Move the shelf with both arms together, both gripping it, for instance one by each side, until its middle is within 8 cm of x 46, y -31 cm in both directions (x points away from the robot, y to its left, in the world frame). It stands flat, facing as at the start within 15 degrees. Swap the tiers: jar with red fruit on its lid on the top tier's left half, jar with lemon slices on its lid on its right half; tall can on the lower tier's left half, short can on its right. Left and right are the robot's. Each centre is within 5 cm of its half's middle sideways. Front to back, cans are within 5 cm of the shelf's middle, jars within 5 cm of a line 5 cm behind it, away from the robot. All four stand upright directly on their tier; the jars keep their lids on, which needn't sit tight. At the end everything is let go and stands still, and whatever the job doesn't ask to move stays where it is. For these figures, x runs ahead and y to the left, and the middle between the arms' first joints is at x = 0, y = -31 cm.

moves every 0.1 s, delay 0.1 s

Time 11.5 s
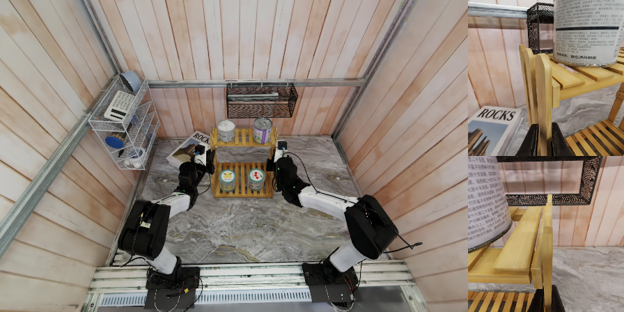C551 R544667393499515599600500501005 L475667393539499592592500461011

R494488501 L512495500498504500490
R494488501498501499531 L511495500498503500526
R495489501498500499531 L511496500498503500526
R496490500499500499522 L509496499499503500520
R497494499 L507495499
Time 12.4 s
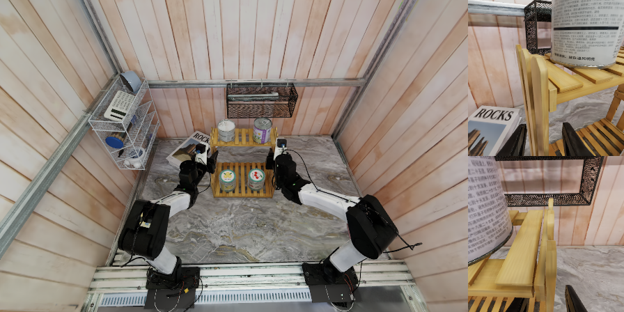C551 R544666394500518598600500500035 L476667394541501591591499459036

R501493482501500499540 L500492482496497501540
R503489474501500500540 L497488475495495502540
R507482459501500500534 L498489461492492503534
R510478450500500500514 L499496451487488505514
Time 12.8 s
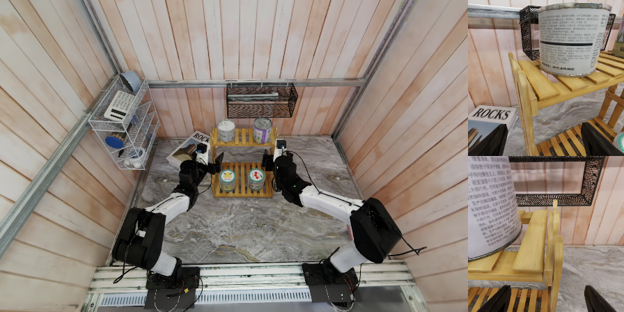C551 R543664390499518598600499501078 L478662389542503591591499458078

R512469447499499499508 L510506445484485506507
R514462449497498499500 L518513444482482507500
R510461460494496498500 L526527453483481507500
R503461470492494497500 L527535463484479506500
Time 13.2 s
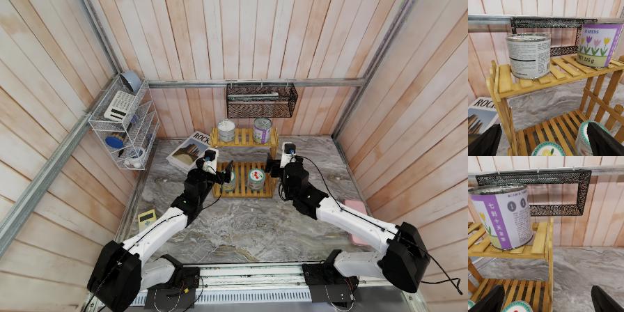C551 R545651375495515599600502505088 L489656370538511592593499462088

R482466482492494496500 L525539474489479505500
R464477488492493495500 L525538480493480503500
R444492494492494495500 L520543487496483501500
R437504501492496494500 L518543491498486499500
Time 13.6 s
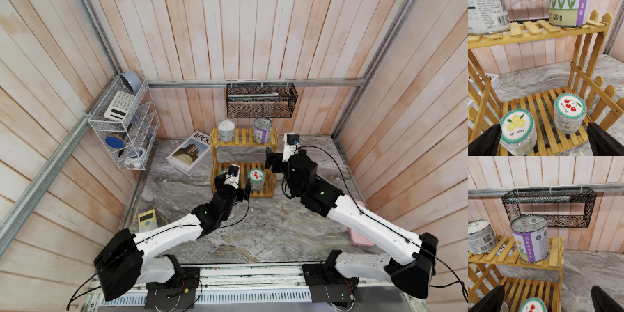C551 R537634369487518598599503512088 L504670358528526592595502470088

R434509507493499495500 L515540497501489497500
R435507510495500496500 L515541499502492495500
R438505517497498498500 L515545503502498495500
R441505522498495499500 L516548507502503495500
